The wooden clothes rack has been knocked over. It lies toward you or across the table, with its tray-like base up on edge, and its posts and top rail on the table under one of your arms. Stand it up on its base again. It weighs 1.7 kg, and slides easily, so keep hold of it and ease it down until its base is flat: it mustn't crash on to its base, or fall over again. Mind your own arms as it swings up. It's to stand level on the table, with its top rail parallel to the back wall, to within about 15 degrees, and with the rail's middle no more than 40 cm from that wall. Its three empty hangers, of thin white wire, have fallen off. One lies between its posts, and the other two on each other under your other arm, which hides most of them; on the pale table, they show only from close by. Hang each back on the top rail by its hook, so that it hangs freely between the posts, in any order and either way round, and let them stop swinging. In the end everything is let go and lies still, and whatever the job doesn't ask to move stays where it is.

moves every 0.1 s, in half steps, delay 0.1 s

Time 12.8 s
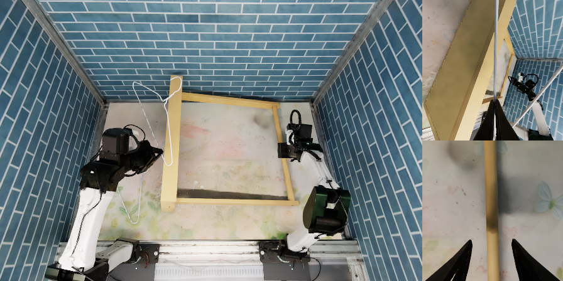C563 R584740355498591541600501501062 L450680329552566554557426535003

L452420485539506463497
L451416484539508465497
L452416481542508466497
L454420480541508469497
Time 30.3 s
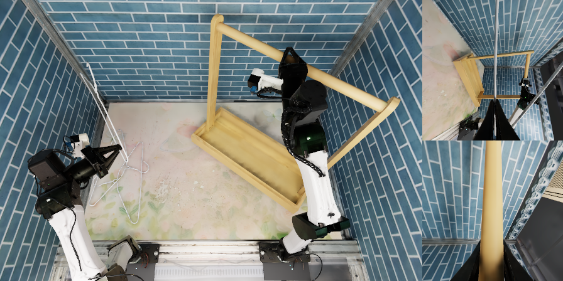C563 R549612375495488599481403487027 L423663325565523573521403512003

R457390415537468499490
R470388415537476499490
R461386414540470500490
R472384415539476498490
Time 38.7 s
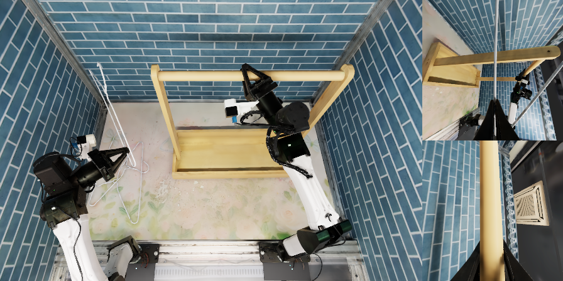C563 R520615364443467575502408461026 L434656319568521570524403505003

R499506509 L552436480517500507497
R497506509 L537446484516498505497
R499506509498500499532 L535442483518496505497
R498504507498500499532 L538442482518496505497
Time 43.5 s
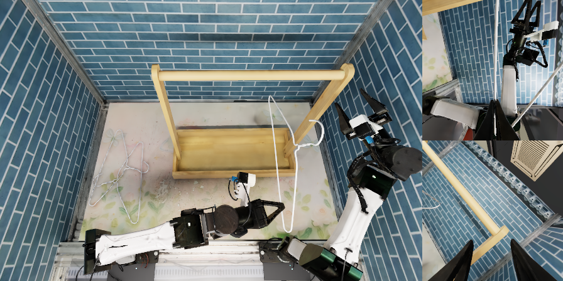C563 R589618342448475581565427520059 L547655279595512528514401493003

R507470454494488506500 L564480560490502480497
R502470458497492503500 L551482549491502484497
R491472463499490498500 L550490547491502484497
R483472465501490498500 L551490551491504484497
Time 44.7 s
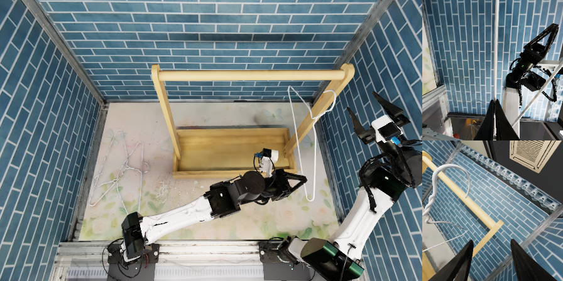C563 R593616338446477581570434528059 L565658298597506524505400504003

R483484480506500492500 L518488526499498490497
R487488483505500494500 L516488524499498490497
R490492488 L516488524499498490497
R497496497 L517490528499498490497
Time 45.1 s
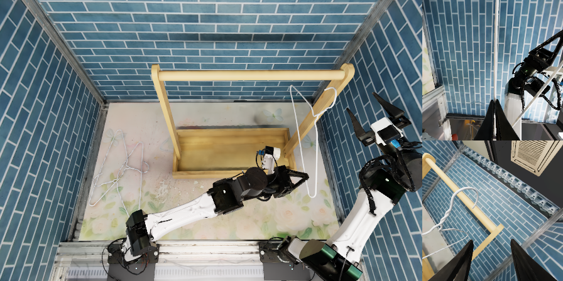C563 R591614335444477580567431527059 L567659300597505523504400506003

L516490524499498490497
R503502503 L511490522500498492497
R503502503 L509488516500498492497
R503502503 L506486513500498492497
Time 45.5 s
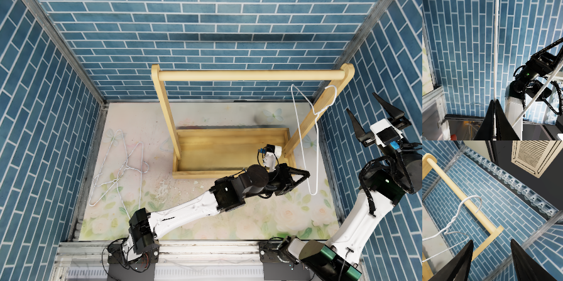C563 R591614335444477580567430526059 L568659302597505523504400506003

R503502503 L507486515502496493497
R503502503 L507490515500496494497
R503502503 L506492513500496494497
R503502503 L503496510
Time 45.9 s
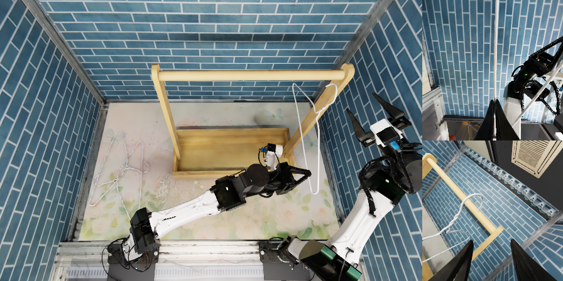C563 R591614335444477580567430526059 L569658303597502523501400506003

R503502503 L500496506
R503502503 L499498504
R503502503
hold
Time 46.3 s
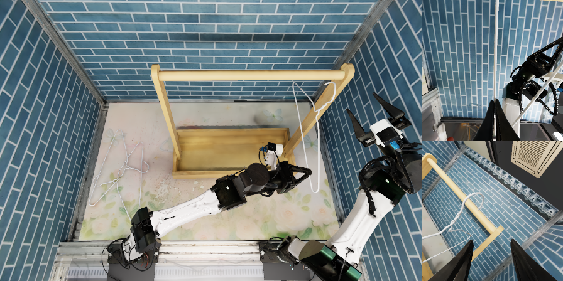C563 R591614335444477580567430526059 L569657303597501524500400506003

hold
hold
hold
hold
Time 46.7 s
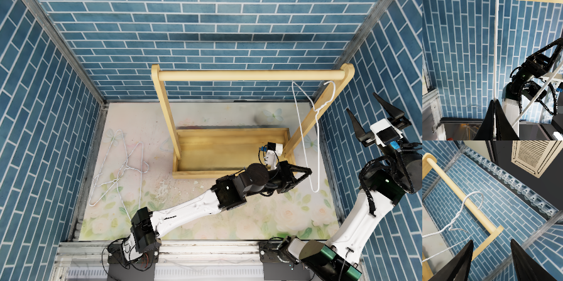C563 R591614335444477580567431526059 L569657303597501524500400506003

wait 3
L500498508
L500496519
L499490538501498502497
L497490551499498504497
L498496555498500507497
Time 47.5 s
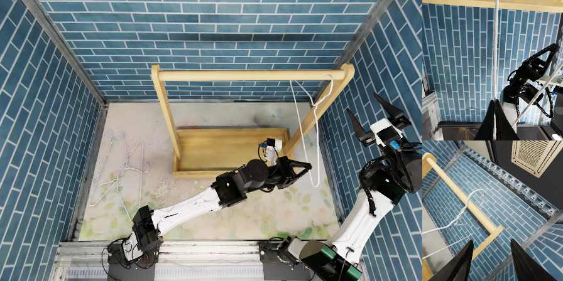C563 R591614335444477580567431526059 L569654309596499528497400505003

L499506552497502509497
L503522543497506509497
L505536536497508509497
L506548527497508509497
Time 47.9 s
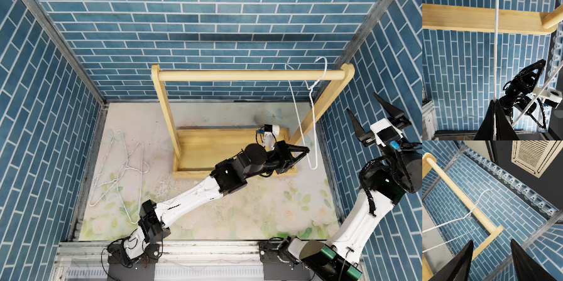C563 R591614335444477580567431526059 L568653320595499530497400505003

L507550523497508509497
L505550515498508507497
L505550511499508504497
L504554507499508502497
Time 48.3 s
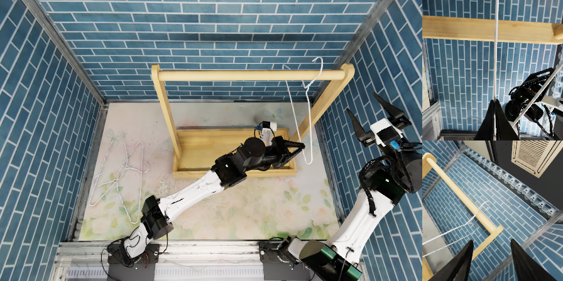C563 R591614335444477580567431526059 L568659324596502528500400506003

L504560505499506502497
L501550504
L499534498
L500512494
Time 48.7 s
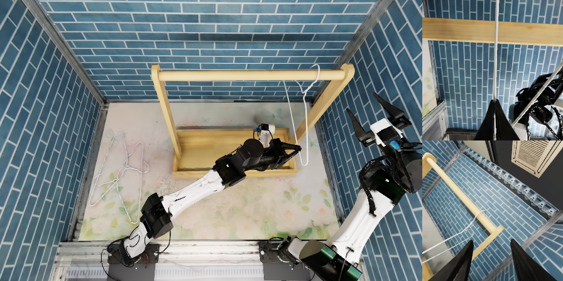C563 R591614335444477580567431526059 L569667326596503527501400506003

L498508494
L498504494500502500540
L496506495498502501540
L498508494499502502538
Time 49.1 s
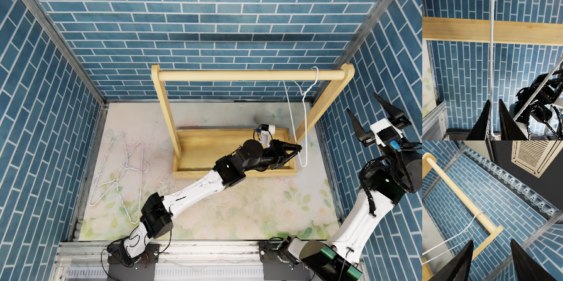C563 R591614335444477580567431526059 L569667326596501527500400505043

L498512494497502503513
L498510494497502503506
L496506495
L496498495
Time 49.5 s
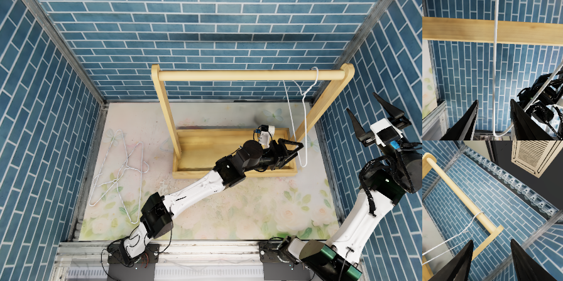C563 R591614335444477580567431526059 L569669326596503527501400507053

L496492495
L485488492
L476488491
L452486485502502501500
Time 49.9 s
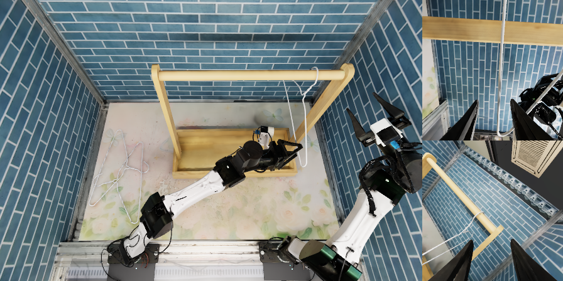C563 R591614335444477580567431526059 L568672325596506527504400508053

L432476483506502498500
L415476482509504503500
L411476483512506507500
L424482485515508508500
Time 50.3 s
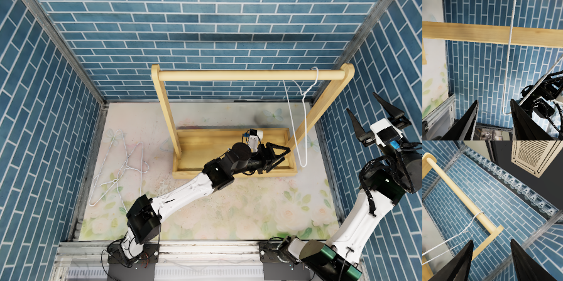C563 R591614335444477580567431526059 L555673324596510526508401509053

L426502485515510516500
L426526485514510525500
L424540485511512530500
L420544485512512532500
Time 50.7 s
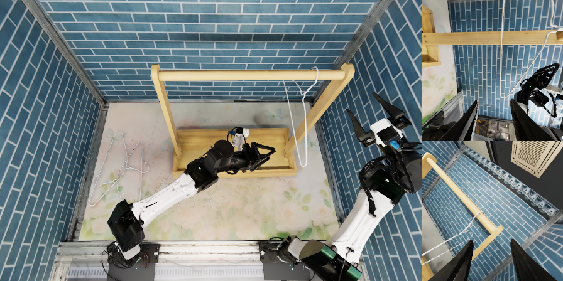C563 R591614335444477580567431526059 L543673323596516524516401503053

L419546483512512534500
L417550481512514534500
L444538482510512526500
L442542482508512527473
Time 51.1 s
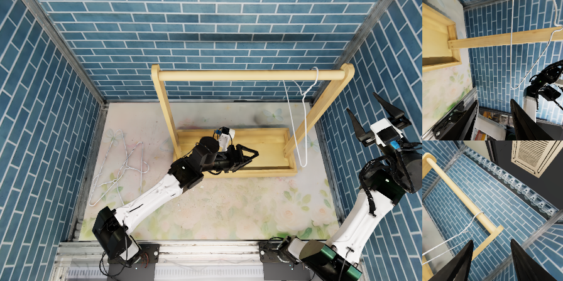C563 R591614335444477580567431526059 L529678322593528522530405496047

L438546481509512529473
L421554482507512531485
L439538485508510525500
L440538483508512525500
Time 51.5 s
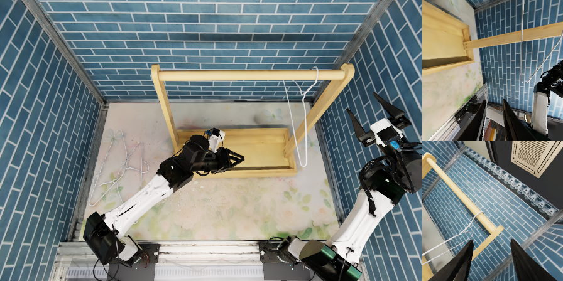C563 R591614335444477580567431526059 L519682322590538521540409493026

L437544478508514525500
L420554478507514529500
L438542481505510524500
L440538481507512523500
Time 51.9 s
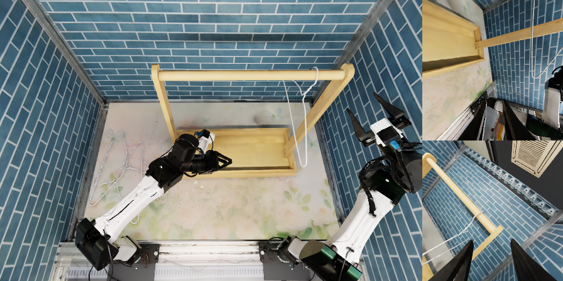C563 R591614335444477580567431526059 L508687321586547520550414488026

L437544478507514523500
L420552476506514527500
L438542481505510522500
L439540477505512522500
